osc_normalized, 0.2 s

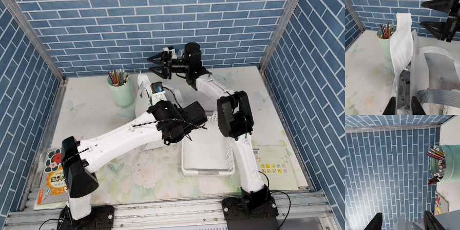R 544 41 260, 16 99 -1, -3 -1 -100, 50. L 304 25 280, 82 33 -48, 33 -94 -9, 20. Camera -113 -20 860, 55 -2 -83, -6 -100 -1

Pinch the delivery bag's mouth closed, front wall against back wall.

[0.000, 0.000, 0.000, 0.000, 0.000, 0.000, -0.10, 0.004, 0.005, 0.000, 0.000, 0.000, 0.000, 0.57]
